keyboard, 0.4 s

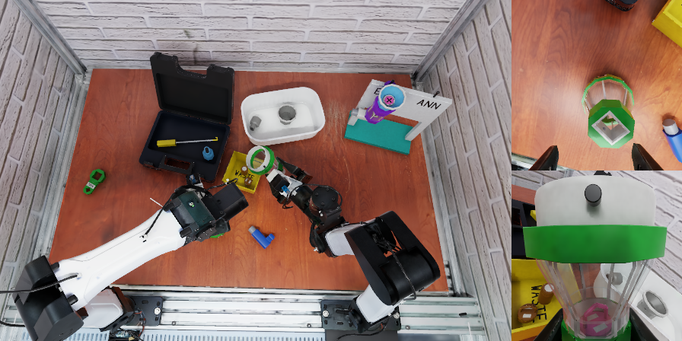R 56 797 297, -64 15 75, 63 -45 63, 44. L -122 793 146, -10 98 18, 96 5 28, 61. Camera 911, 1 94 34, 100 -1 0

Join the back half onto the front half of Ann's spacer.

R> x44 L> d3 f1 s5 e1
